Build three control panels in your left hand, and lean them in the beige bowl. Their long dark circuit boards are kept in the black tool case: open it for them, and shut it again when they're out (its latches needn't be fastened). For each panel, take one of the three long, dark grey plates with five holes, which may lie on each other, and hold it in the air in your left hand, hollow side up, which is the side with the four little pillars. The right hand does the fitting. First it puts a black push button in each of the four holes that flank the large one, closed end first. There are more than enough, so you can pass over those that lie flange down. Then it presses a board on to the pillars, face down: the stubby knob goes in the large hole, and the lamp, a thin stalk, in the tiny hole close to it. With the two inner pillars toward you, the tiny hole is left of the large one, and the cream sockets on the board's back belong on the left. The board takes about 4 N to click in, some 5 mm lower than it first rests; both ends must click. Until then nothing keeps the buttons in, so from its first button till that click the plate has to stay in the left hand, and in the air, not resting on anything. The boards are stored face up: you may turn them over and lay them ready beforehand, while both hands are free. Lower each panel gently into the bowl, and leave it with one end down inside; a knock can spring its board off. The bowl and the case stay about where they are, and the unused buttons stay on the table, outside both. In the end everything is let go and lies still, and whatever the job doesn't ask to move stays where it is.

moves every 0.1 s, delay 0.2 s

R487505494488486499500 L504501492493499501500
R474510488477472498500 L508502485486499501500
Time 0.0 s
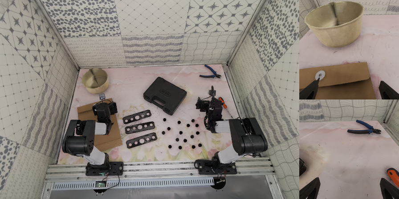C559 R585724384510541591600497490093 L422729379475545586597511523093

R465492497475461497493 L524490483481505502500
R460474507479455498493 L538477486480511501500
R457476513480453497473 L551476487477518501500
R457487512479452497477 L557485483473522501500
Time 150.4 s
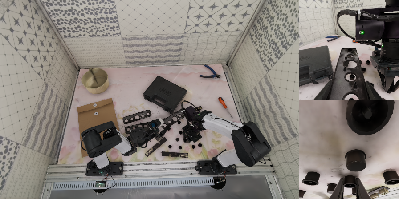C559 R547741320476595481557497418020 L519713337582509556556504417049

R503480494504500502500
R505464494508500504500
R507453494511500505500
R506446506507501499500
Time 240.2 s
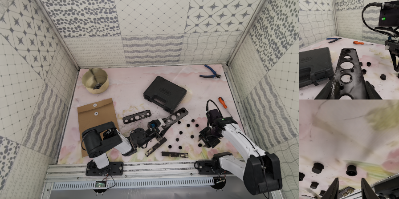C559 R569736315478597491557505418035 L519711337582507557557505418049

R497501497
R498500499
hold
hold
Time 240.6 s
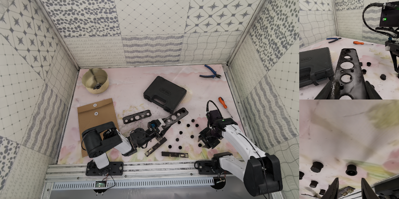C559 R568736314476597491557507418035 L519711337582507557557505418049

hold
hold
R501505501498501500500
R501509502496500499500
R501514501492500499500
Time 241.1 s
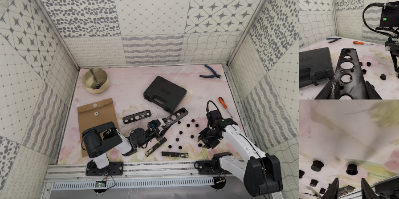C559 R568736314475596491558508419035 L519711337582507557557505418049

R500516500489500498500
R500512499492500499500
R500505500496500499500
R500500502
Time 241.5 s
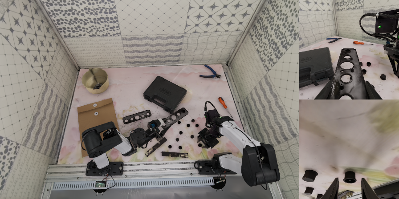C559 R568740313476595482558499418035 L519711337582507557557505418049

hold
R500500501
R500501500
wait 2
R501501500499501500495
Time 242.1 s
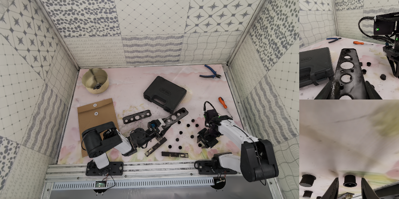C559 R568741314476595481558498418035 L519711337582507557557505418049

R501501500499501500495
R500500500500500500492
R500500501500500500492
R500500501500500500492
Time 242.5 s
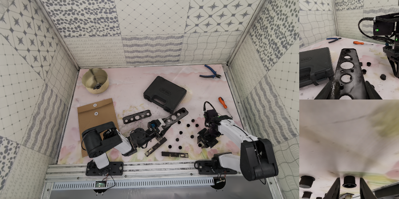C559 R568741314477595480558497418028 L519711337582507557557505418049

R500500501500500500492
R500499501500500500492
R500499501501500500492
R500499501501500500495
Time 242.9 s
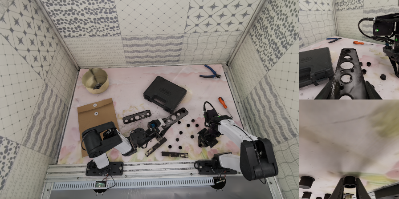C559 R568742314477595480558497418020 L519711337582507557557505418049

R500499501500500500495
R500499501500500500506
hold
R501492497504500500500
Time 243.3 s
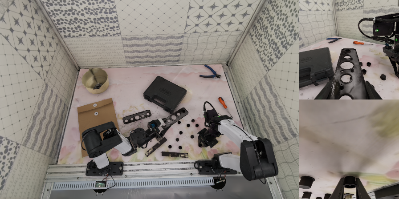C559 R568742314477595480558497418019 L519711337582507557557505418049

R501485494507500501500
R502475494514502501500
R503471492517503501500
R497464501515505500500
R490459511512506499500
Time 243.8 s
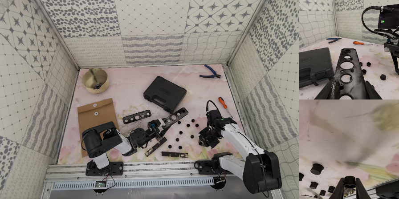C559 R568734315474596497557513419019 L519711337582507557557505418049

R480456526501505495500
R473456537493504493500
R470459542487504491500
R470462542485504490500
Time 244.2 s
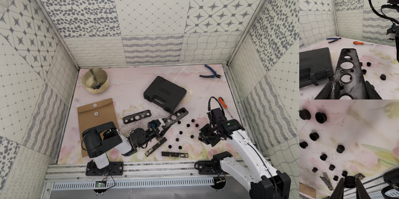C559 R563721320474596506557521420019 L519711337582507557557505418049

R470465542489503492500
R470465543492502493500
R473480543495502495500
R476491543498502496500
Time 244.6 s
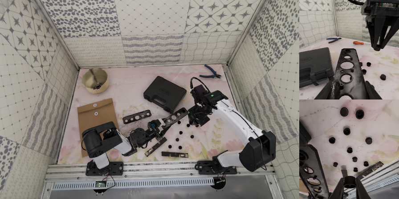C559 R550708338480598495558508419019 L519711337582507557557505418049

R482506530499502497500
R484513519500502498500
R489516505499501498500
R493514500500500498500
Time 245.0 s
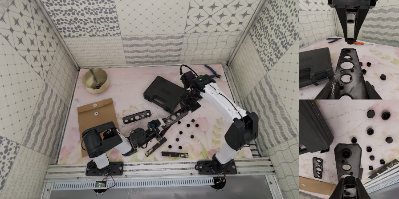C559 R542705352482598493557505418020 L519711337582507557557505418049

R497511498
R499510498
R500507499
R500506499
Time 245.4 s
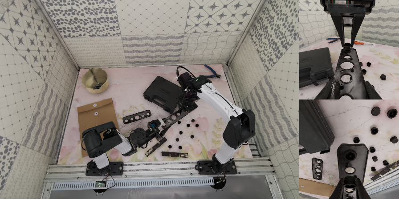C559 R540708352482598493558505418019 L519711337582507557557505418049

R501506498
R501506498
R501506499
R500504500
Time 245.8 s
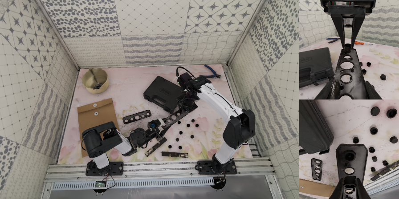C559 R540708352482598493558504418019 L519711337582507557557505418049

R500502500
hold
hold
hold
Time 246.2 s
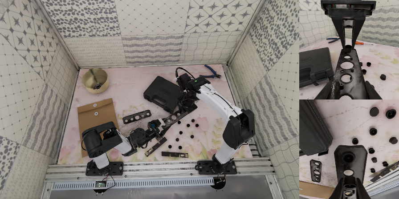C559 R540709352484598493557504418019 L519711337582507557557505418049

hold
R497506500497500501500
R493512499494500502500
R493512499494500502500
R493509498495500502500
R495503498497500503500
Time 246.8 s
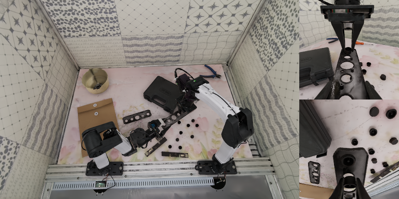C559 R539711352485598490557501418020 L519711337582507557557505418049

R496500498498500503500
R496500498498500503500
R496501498498500502500
R496501498498500502500
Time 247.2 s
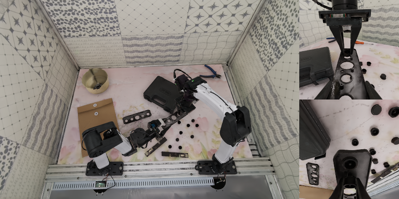C559 R539713352484598488557499418019 L519712337582507557557505418049

R496501498498500502500
R495500497497500503500
R494499496497500504500 L500498500
R494499496497500504500 L500498500
R494499496497500504500 L500498500
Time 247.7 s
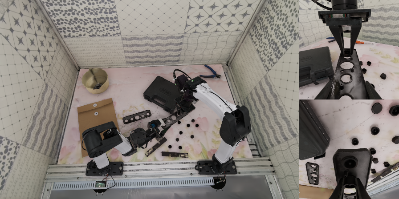C559 R538713352483598487557499418019 L519712337582508557557505418049

R495499497497500503500
R497499498498500502500
R498499498
R498499499
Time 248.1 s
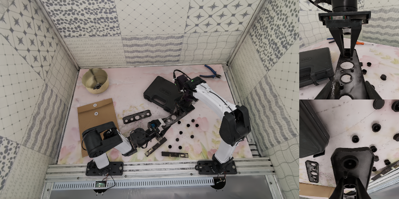C559 R537714351481597485557499418019 L519712337582507557557505418049

R498499499
R498499499
R498499499
R498498499
R498498499
R498498499
R498498499
R498498499
R498498499
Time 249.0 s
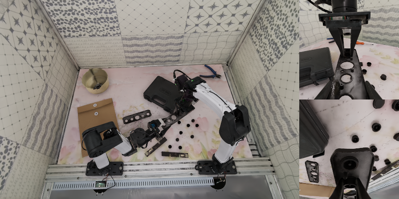C559 R537714351481597485557498418019 L519712337582507557557505418049

R498498499
R498498499
R499498499
R499499499
R499499499
R499499499
R499499499
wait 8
R500499500
R501499500
R501500500500500500514
R501500500501500500508
R502500502
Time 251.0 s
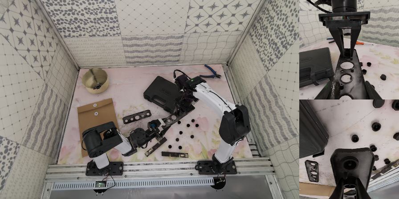C559 R537714351480597484557498418022 L519711337582507557557505418049

R507501504503500496500
R507502506504500496500
R507502506504500496500
R507502506504500496500
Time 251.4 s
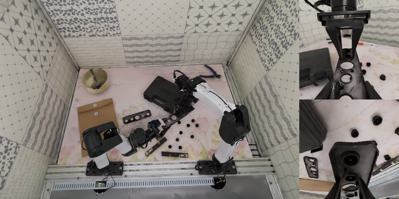C559 R535713350477595481557498418028 L519711337582506557557505418049

R506502505503500496500
R506501505503500497500
R506486501506500500500
R506470496510500503500
R510464495508501502500 L494500509500497500490
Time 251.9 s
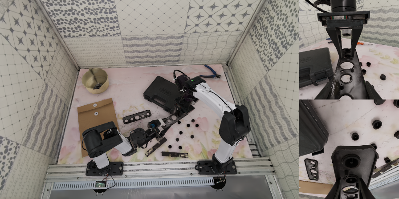C559 R537713351479596484557499418028 L519711337582507557557505418049

R515467496503502499500 L488500518500494500490
R523482490501503490500 L476500533500488500490
R529492484502504483500 L467500545500484500490
R520517491507505482508 L467500542500485500490
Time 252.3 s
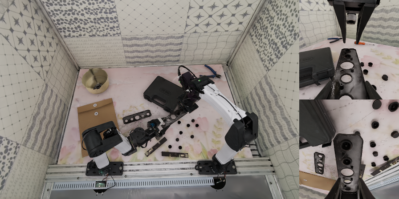C559 R539703350478597494557508418028 L517712340580507559559505419049

R506538501512506485508 L472499533500488500490
R492557513512505489505 L484499517500493500490
R483565526513505492500 L493499507500497500490
R483563527510504495500 L497499502
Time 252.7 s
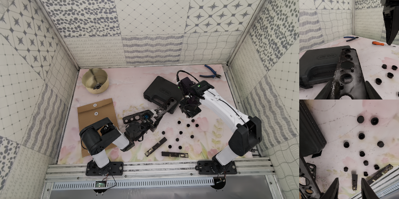C559 R545709346495600500558503418035 L507712352570507571571505430049

R486563521507503495500 L498499502
R494550509502503496500 L498499502
R499537499498502497500 L498499502
R500521498498502498500 L498499502
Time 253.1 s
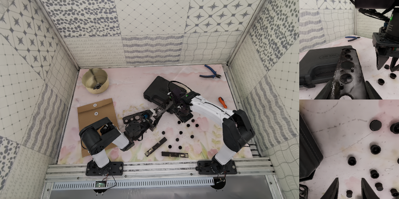C559 R541728350503600507558504419035 L507712353569507572572505430049

R500513498498502499500 L498499501
R500509499498502499500
R501509498498502498500
R502509496497502498500
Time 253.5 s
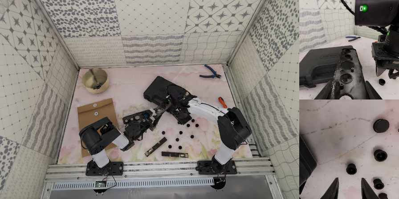C559 R541733350504600507558504419035 L506712353569507572572505431049

R502509496497502498500
R502508496497502498500
R501505497
R500502499
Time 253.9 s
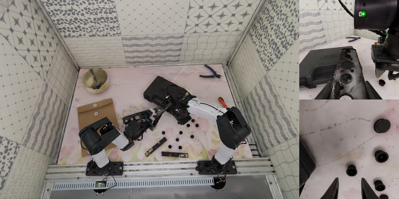C559 R541735350505600507557503418035 L506711353569506572572505431049

hold
hold
hold
hold
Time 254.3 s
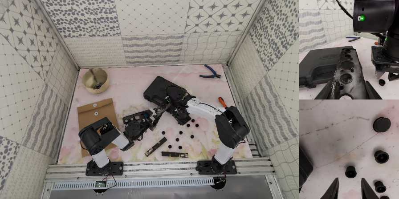C559 R541736350505600506556502417035 L506711353569507572572505431049

hold
R500504500
R500508500498500499500
R500513500497500498500
R500516500496499498500
R499510501
R498504502
R498500503
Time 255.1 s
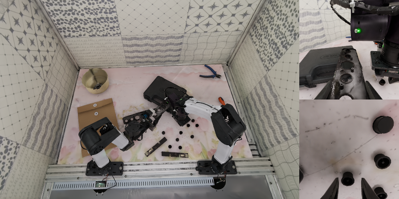C559 R542740349508600501556496417035 L506712353569507572572505431049

R498499503
R498500502
R498500502
R499500501
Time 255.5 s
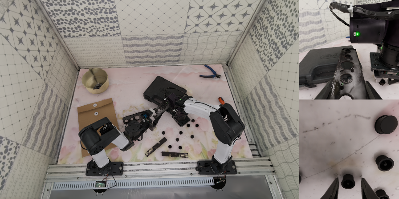C559 R542741349508600501556496417035 L506712353569507572572505431049

R499501501
R499501500500500500495
R500501499500500500495
R500501499500500500492
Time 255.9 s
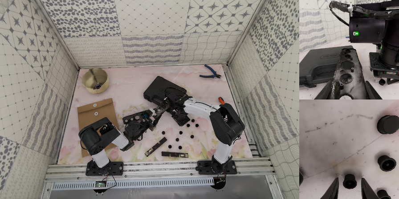C559 R541741350508600502556497417034 L506712353569507572572505431049

R500501499500500500492
R501501499499500500492
R501500499499500500492
R501501498499500500492
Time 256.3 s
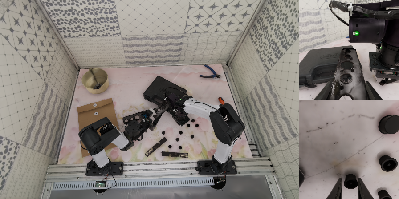C559 R541741350508600502556498417023 L506712353569507572572505431049

R500500498499500500492
R500500498499500500495
R501500499499500500495
R501500499499500500506
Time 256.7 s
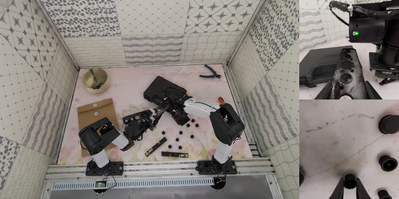C559 R541741350507600502556498417020 L506712353569507572572505431049

hold
R501490496501500501500
R503479493502500502500
R502462488501499506500
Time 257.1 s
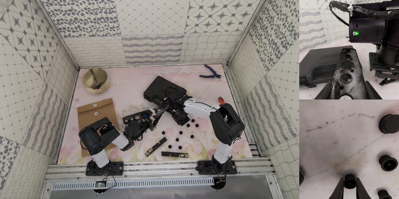C559 R541741350507600502557498418020 L506712353569507572572505431049

R501447485501499509500
R493434482495499514500
R487428480489498517500
R479427486487500519500
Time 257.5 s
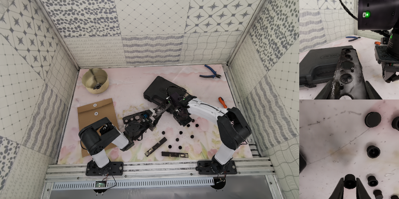C559 R541732346502600501557500418020 L506712353569507572572505431049

R478429488486500519500
R473442488490502516500 L507500492500503500490
R468456488494503512500 L514499484500506500490
R463477485497502507500 L526500469500511500490
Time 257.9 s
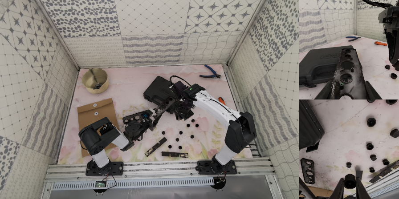C559 R534711345483598493557503418020 L506712353569507572572505431049

R458489484499501505500 L535500455500516500490
R469500491501500504500 L532501457500515500490
R481507501503501504500 L525501464500512500490
R493509507503502502500 L513501480500507501490
